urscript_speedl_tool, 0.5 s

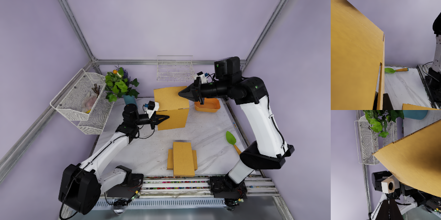R 74 328 361, -86 43 28, 44 90 -3, 0. L 12 471 339, 99 -1 14, 14 -2 -99, 2. Camera 798, 1 78 63, 100 -1 0

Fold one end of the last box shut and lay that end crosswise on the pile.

speedl(in_tool([0.045, 0.009, 0.081, 0.00, 0.01, 0.00]), a=5) # right
rq_move(255) # right
speedl(in_tool([0.001, 0.001, -0.001, 0.00, 0.00, -0.01]), a=5) # left
rq_move(255) # left
